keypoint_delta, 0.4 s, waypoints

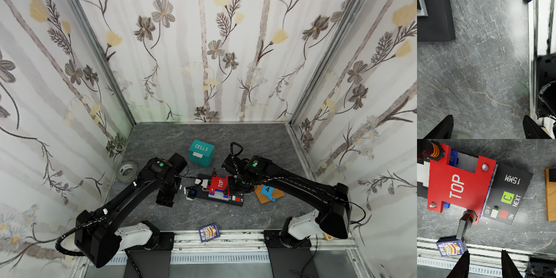R 123 736 306, -12 99 12, 99 11 9, 35. L -163 750 281, -2 100 -1, -20 -1 -98, 80. Camera 908, 0 78 63, 100 0 0

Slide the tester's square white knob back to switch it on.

R545525487448474508440485558 L500500500501500504499500495
